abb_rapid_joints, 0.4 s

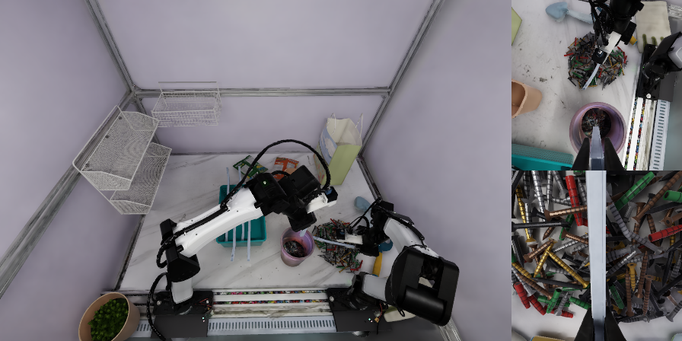R joints -25 71 37 -55 -6 -101, 169 -351 44, 5 11 -99, 97 -23 2, 9. L joints -65 105 118 -69 9 10, 170 -114 292, 9 -56 -82, -98 -21 3, 9. Camera -127 53 877, 65 -1 -76, -2 -100 0
T_ROB_R: MoveAbsJ [-24.7,71.4,37.1,-54.9,-6.5,-101.1], vmax, fine, tool0;
T_ROB_R: g_MoveTo 9.5;
T_ROB_L: MoveAbsJ [-64.7,105.2,118.3,-68.9,8.6,9.7], vmax, fine, tool0;
T_ROB_L: g_MoveTo 9.3;

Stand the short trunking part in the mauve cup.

T_ROB_R: MoveAbsJ [-24.5,72.1,35.6,-55.3,-7.0,-103.3], vmax, fine, tool0;
T_ROB_R: g_MoveTo 7.6;
T_ROB_L: g_MoveTo 6.6;
